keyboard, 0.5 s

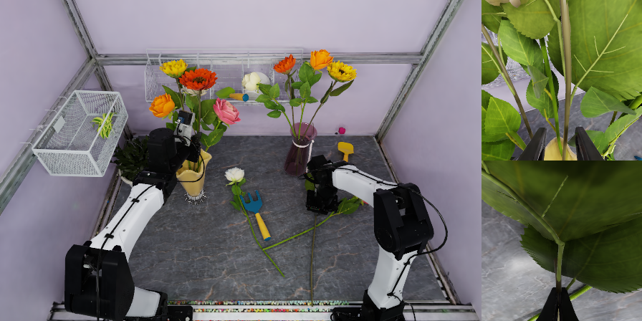R 270 860 473, -1 100 1, 98 1 -22, 4. L -144 582 594, 28 23 93, 94 12 -31, 26. Camera 889, 0 77 64, 100 0 0

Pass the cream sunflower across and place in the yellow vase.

R> a17 r53 s19 i10 q5 j3 x4 L> d19 s28 z22
